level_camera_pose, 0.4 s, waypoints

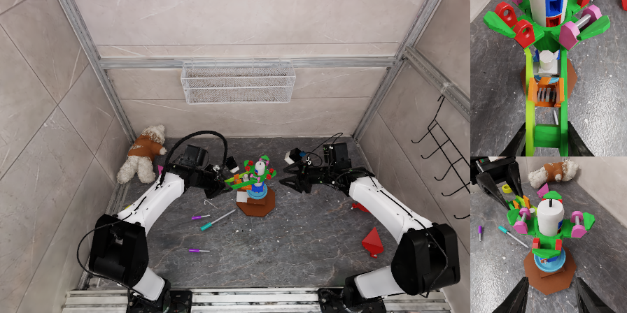R 175 674 473, -80 50 32, 37 -1 93, 49. L -29 715 462, 67 70 26, 36 1 -93, 35. Camera 897, 0 77 64, 100 0 0
R544668368420550532537499593049 L493679366567570526536501407035

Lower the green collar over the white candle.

R544668368420550533537499593049 L493683366566570526537500407022
